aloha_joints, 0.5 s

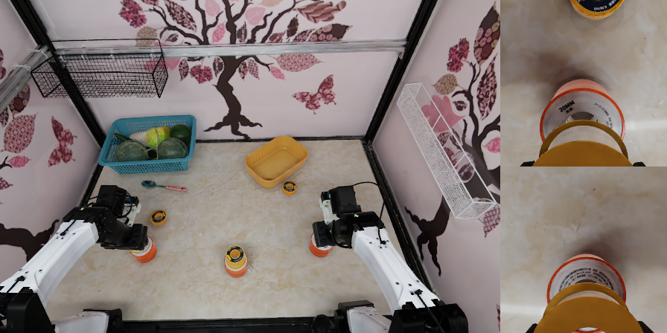R joints 4 64 41 -46 -1 -1, 242 -283 106, 37 5 -93, 9 -100 -1, 57. L joints -2 71 47 -52 2 0, 239 288 100, 23 -3 -97, -6 -100 2, 57. Camera -131 -61 875, 64 0 -76, -2 -100 -2
[-0.037, 1.244, 0.822, -0.913, 0.033, 0.006, 0.65, 0.066, 1.115, 0.723, -0.801, -0.024, -0.017, 0.65]

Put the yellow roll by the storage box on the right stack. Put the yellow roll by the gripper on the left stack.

[-0.041, 1.243, 0.813, -0.897, 0.014, -0.002, 0.53, 0.075, 1.116, 0.700, -0.772, -0.008, 0.002, 0.53]
